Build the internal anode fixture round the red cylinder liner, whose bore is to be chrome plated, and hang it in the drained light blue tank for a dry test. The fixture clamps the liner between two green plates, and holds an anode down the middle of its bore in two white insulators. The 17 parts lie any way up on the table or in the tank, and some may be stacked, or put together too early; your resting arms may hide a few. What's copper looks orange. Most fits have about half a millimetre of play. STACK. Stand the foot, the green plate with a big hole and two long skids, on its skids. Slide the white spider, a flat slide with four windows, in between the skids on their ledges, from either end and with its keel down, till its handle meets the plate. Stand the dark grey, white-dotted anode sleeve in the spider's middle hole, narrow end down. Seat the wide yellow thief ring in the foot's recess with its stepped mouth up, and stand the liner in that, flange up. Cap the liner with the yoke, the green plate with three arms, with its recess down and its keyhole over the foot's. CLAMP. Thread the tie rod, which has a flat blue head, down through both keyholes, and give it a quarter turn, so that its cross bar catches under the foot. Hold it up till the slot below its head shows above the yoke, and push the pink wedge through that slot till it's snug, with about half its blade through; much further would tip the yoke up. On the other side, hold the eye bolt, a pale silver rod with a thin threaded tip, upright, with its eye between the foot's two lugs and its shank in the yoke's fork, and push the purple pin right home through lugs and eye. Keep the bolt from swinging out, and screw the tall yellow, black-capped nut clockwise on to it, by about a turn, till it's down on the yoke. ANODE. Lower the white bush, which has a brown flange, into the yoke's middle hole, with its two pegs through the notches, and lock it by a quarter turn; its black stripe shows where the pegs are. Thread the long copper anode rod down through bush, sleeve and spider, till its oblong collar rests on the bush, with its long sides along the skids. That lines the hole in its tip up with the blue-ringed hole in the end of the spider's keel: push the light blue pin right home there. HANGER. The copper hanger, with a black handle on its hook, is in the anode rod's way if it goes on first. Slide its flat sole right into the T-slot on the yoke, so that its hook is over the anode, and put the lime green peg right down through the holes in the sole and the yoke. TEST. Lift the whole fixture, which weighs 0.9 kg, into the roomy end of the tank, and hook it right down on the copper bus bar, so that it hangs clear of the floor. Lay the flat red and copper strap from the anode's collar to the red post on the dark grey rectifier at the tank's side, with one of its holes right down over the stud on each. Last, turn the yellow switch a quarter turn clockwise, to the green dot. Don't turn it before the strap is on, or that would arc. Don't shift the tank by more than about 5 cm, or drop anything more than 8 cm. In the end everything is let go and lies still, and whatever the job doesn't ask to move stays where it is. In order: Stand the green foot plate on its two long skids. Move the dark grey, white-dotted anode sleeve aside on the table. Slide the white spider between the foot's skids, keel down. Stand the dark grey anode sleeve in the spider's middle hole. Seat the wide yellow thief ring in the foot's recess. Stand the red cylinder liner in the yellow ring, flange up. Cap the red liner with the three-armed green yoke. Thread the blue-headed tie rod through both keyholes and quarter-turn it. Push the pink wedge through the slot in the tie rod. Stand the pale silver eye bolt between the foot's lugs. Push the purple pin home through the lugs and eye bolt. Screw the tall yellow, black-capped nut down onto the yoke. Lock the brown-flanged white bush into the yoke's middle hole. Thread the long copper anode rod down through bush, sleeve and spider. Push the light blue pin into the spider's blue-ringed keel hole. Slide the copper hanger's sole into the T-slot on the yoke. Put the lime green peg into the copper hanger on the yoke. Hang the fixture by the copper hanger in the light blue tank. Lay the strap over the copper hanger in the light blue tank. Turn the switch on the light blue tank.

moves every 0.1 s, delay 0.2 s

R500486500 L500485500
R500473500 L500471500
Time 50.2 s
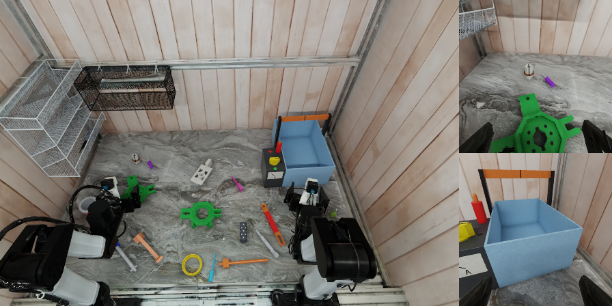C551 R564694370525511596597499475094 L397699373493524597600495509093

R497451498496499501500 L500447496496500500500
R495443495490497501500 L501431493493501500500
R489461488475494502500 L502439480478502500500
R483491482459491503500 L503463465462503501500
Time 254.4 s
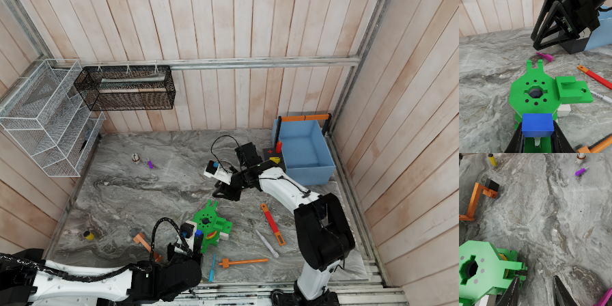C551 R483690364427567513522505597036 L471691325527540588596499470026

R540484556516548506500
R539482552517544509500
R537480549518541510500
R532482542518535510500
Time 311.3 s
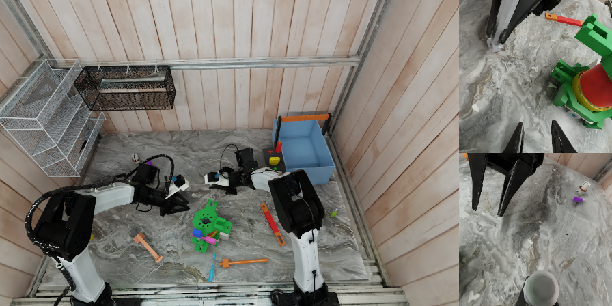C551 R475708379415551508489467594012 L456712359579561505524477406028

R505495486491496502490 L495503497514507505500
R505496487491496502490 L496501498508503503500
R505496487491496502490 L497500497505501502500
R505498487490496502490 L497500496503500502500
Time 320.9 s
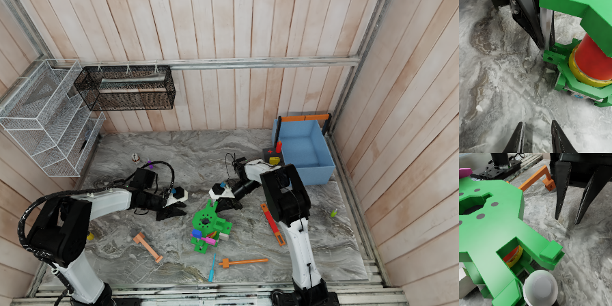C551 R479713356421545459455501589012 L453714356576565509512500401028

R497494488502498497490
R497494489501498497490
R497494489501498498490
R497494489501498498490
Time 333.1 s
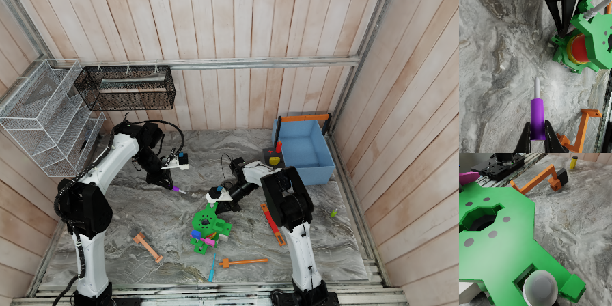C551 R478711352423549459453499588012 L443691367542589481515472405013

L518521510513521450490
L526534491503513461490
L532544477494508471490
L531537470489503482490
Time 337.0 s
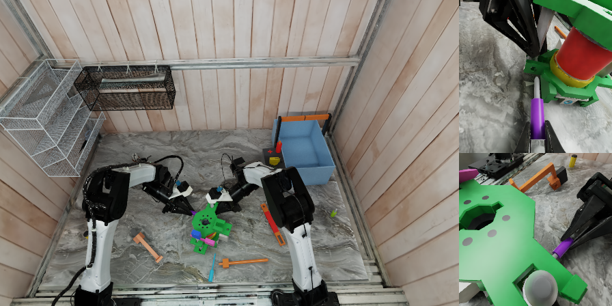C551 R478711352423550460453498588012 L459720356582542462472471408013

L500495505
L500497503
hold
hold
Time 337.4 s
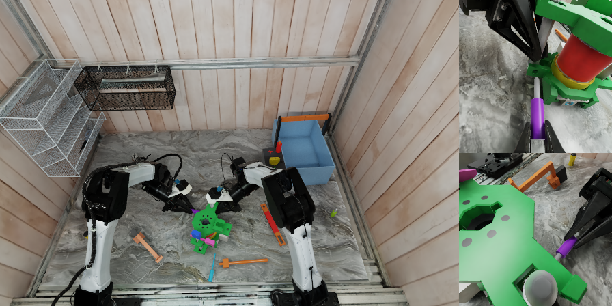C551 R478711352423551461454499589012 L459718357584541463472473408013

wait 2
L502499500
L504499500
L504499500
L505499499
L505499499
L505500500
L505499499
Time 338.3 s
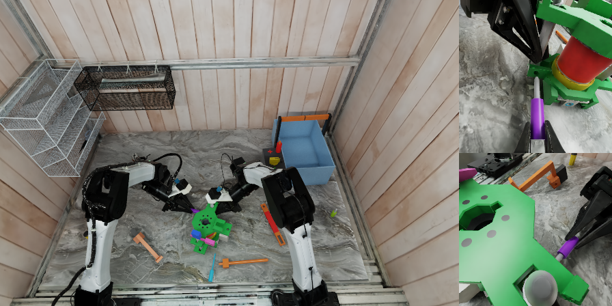C551 R478711352424551461454499589012 L459718358584540463472473408013

L505499499
L505499499
L505499498
L505499497
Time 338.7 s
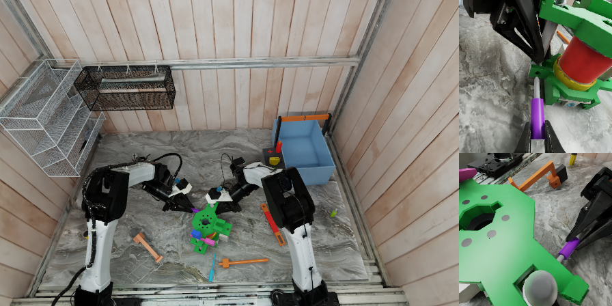C551 R478711352424551461454499589012 L460718358584540464473473408013

L505499497
L506499497
L505498497
L505498498
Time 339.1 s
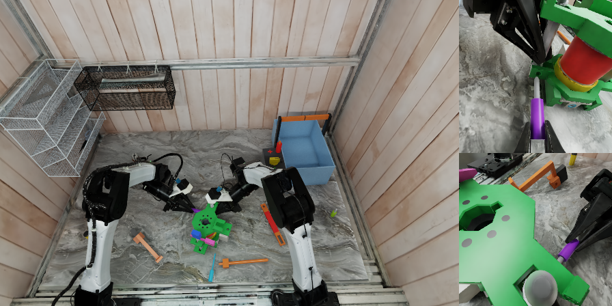C551 R478711352424551461454499589012 L460718358584540464473473408013

L505498497
L506497497
L507497496
L509495497
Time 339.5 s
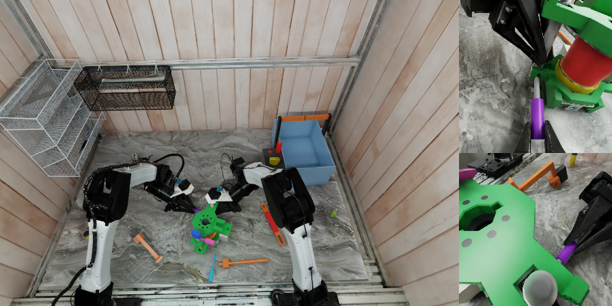C551 R478711352424551461454499589012 L461719358584540463473473408013

L510495496
L512493496
L514492495
R499500502 L500500500500500500490
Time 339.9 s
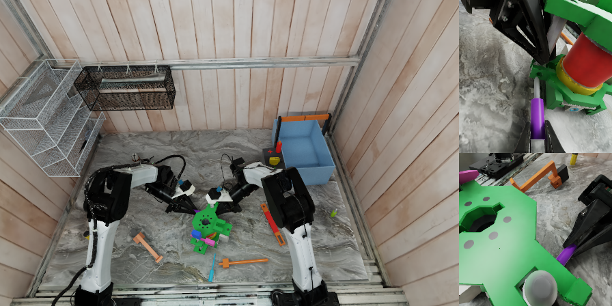C551 R478711351424551460454501589012 L462720357584540464474471408013

R499499502
R499499502
R499500502
R499500502
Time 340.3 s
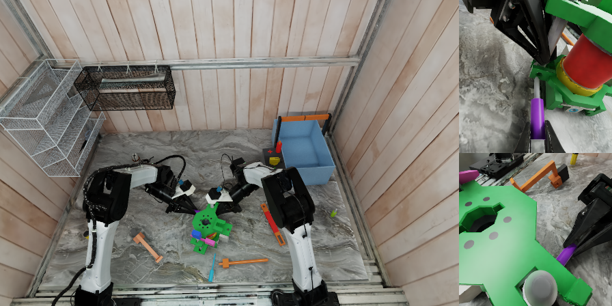C551 R478711351424551460454501589012 L462720357584541464475471408013

R499500502
R499500502
R499500502
R499499502
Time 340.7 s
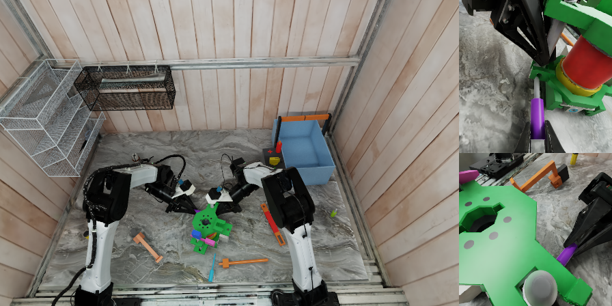C551 R478711351424551460454501589012 L462719357584541464474471408013

R499499502 L499501500
R499500502 L497501500
R499499502 L495496501499502500490
R499499502 L494492502499504499490
L496493500499504499490
L497497497
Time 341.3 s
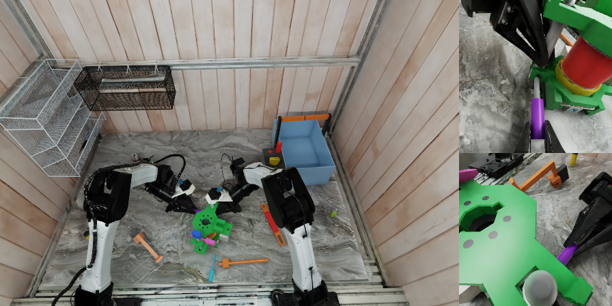C551 R478711352424551461454500589012 L462719358584540463473472408013

L497498496
L498499497
L498499497
L498499497
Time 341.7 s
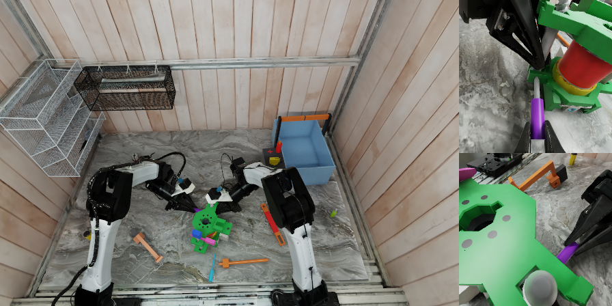C551 R478712352424551461454498589012 L462718358583540461469473409013

L498499497
L498499498
hold
hold
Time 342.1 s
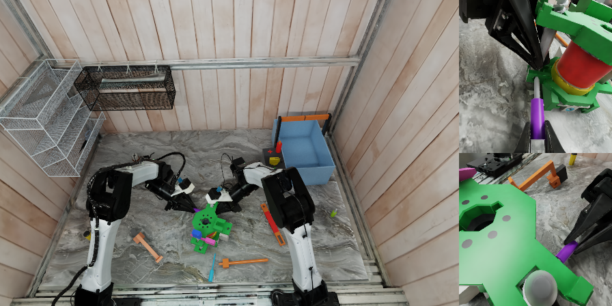C551 R478712352424551461454498589012 L462717357583539460470472409013

hold
hold
hold
hold
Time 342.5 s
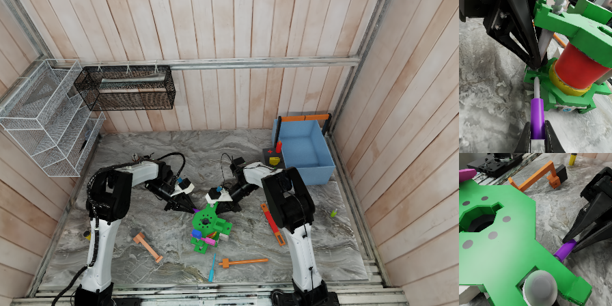C551 R478711352424551461454499589012 L462717357583539460470471409013

hold
L498502502
L496502503
L496504505
L496506506
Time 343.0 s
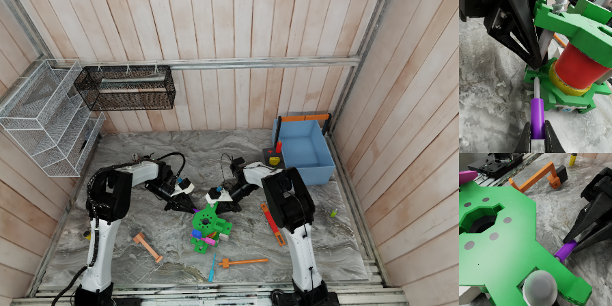C551 R478711352424551461454499589012 L461717357583539460469471409013

L499506504
L500504501
hold
hold
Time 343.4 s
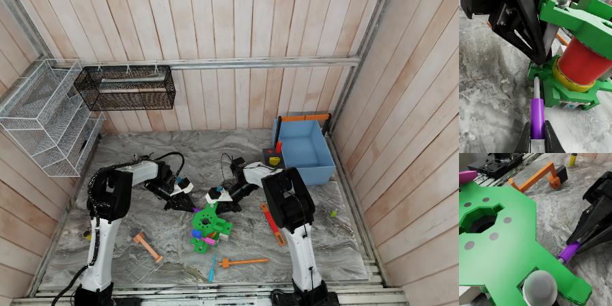C551 R478711352424551461454499589012 L461718358583539460470472409013

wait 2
L501501500
L502501499
L502502499
L503502499
L503501499
L503502499
L503502499
L504501498
L504501497
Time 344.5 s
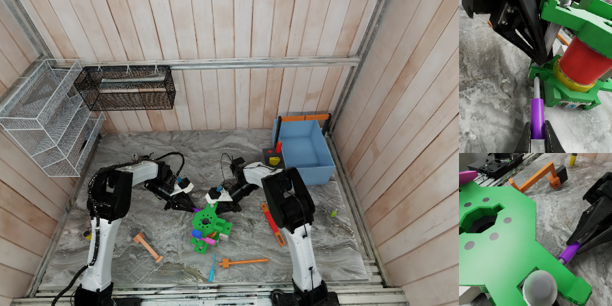C551 R478711352424551461454499589012 L461718359583539460470472409013

L504501497
L504501497
L505500497
L505500496
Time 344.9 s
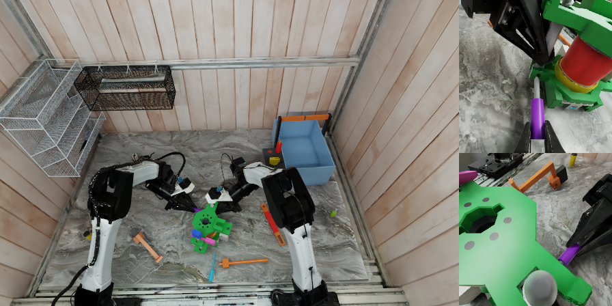C551 R478711352424551461454499589012 L462719359583539460470472409013

L505500496
L506499496
L507498496
L508498495
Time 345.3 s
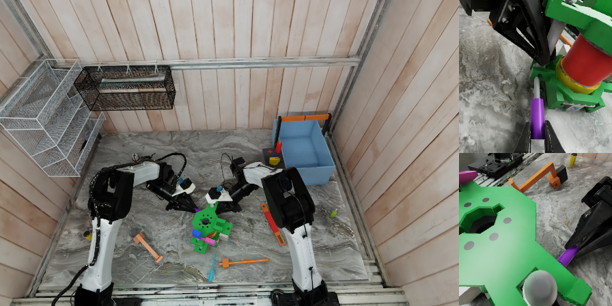C551 R478711352424551461454499589012 L462719359583539460470471409013

L509497495
L510496495
L512494495
L513494494
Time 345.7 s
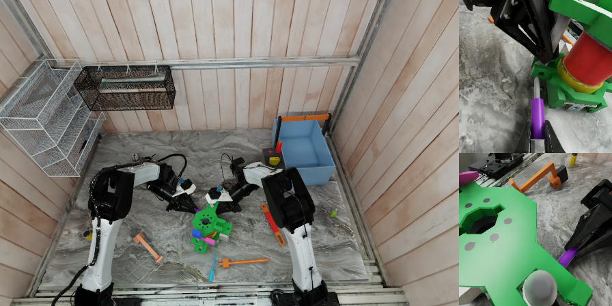C551 R478711352424551460454500589012 L462720358583540461471470409013

L514493494
L514492493502501498490
L513490495502501498490
L508489499502499498490
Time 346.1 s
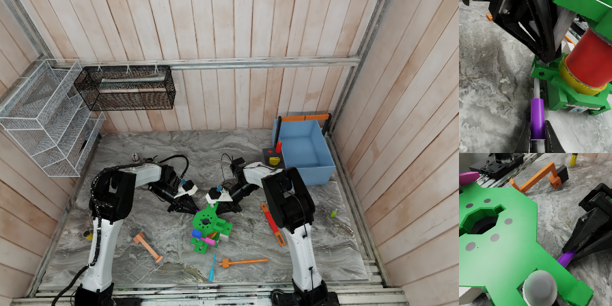C551 R478711351424551460454501589012 L464722357582540460471469410013

L507487502503499498490
L507487502503499497490
L507486501503499497490
L508486501504499497490
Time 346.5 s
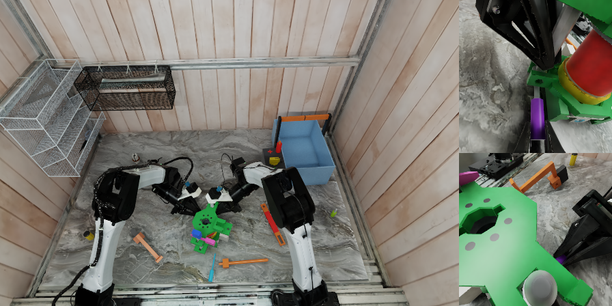C551 R478711352424551460454500589012 L467722356582540458470468410013

L509486500503499498490
L510486499504499498490
L510486499504499498490
L509486500504499498490
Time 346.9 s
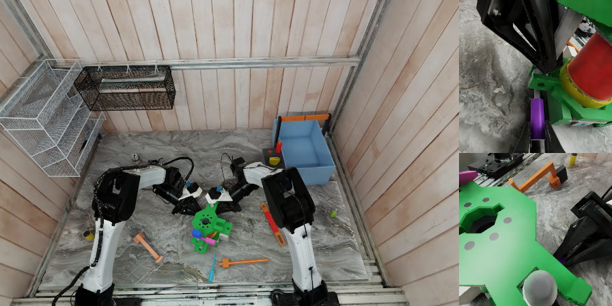C551 R478711352424551461454499589012 L468722355582539459471468410013

L508486501504500497490
L507486502504500497490
L505486502504500497490
L505486502504499497490
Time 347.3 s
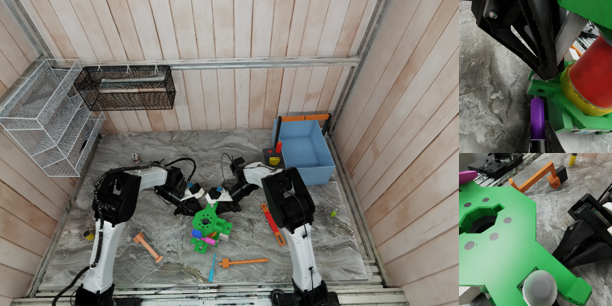C551 R478711352424551461454499589012 L470722355582540459471468410013

L504486503504499497490
L504486502504499497490
L504487502503500498490
L503490501
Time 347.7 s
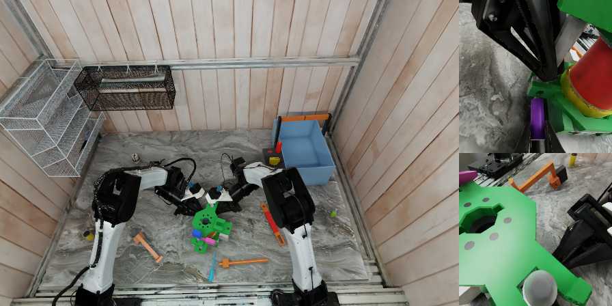C551 R478711352424551461454499589012 L470722355582540460471468410013

L503492501
L503492501
L503492501
L503492501
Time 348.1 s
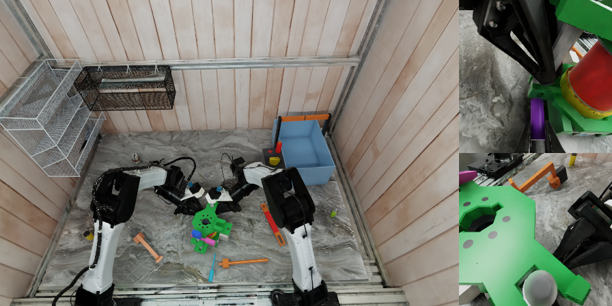C551 R478711352424551461454499589012 L470721355582541460471470409013

L503493501
L503493501
L503493501
L502496501
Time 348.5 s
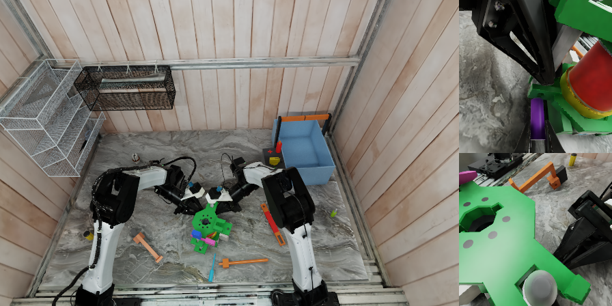C551 R478711352423551461454499589012 L470721355582541460471470409013

L501499501500500499490
L499501501
L497503501500500501490
L492504502
L488504504
L481504506
L477505506
R502503500 L473506507
R503506499 L471509508497499501490
R504507499500500497490 L472510506496498501490
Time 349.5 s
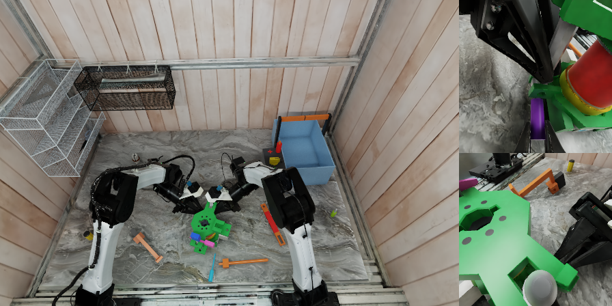C551 R477709352422548461454498589012 L468719356581543460469473409013

R504508499499500497490 L475510504494498501490
R504508499499500497490 L480506501493497500490
R504508499499500497490 L483502500492497499490
R504508499499500497490 L486501498491497500490
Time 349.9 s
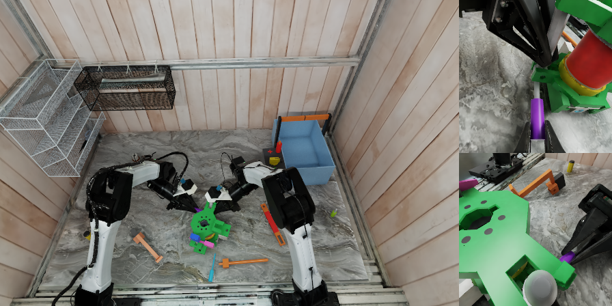C551 R477709352422549461454498589012 L463718358581544461469477408013

R503507499 L489500497491498500490
R501503498 L493505495493499502490
R499501498 L493513493495501504490
R499500498 L493518493496501506490
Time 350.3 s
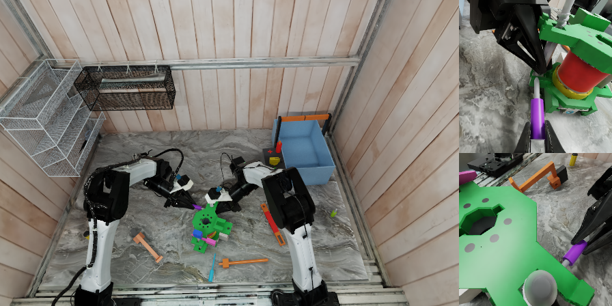C551 R478711352424552461453498588012 L462714360584538463471475408013

R499500498 L493520492496501507490
R499498498 L492521493496501507490
R499497498 L493522492497502507490
R499497498 L493524493497502507490
